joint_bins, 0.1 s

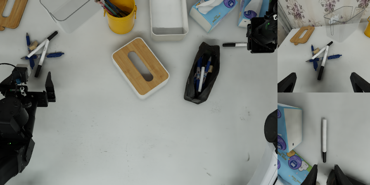R joints -8 136 124 -66 -1 82, 510 -366 84, 22 -1 -97, -97 -2 -22, 27. L joints -2 85 22 42 -5 6, 383 304 107, 93 5 -37, 0 -99 -13, 89. Camera 153 6 868, 23 -2 -97, 0 -100 2

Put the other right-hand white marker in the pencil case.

128 136 134 129 127 128 81 128 128 128 128 128 128 255
